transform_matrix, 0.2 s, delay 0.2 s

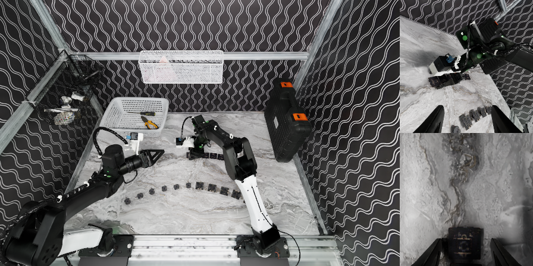R 431 -9 15, -4 46 -89, 100 5 -2, 59. L 322 116 196, 59 -78 -21, -46 -53 71, 56. Camera -125 -62 879, 63 0 -78, 0 -100 0
right matrix: -0.036 0.999 -0.039 0.431 0.887 0.050 0.459 -0.009 0.460 -0.018 -0.888 0.015; gripper: 0.059
left matrix: 0.669 -0.456 0.587 0.322 0.323 -0.533 -0.782 0.116 0.669 0.713 -0.209 0.196; gripper: 0.056

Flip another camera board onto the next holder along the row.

right matrix: -0.028 0.999 -0.035 0.432 0.892 0.041 0.451 -0.011 0.452 -0.018 -0.892 0.013; gripper: 0.031
left gripper: 0.057
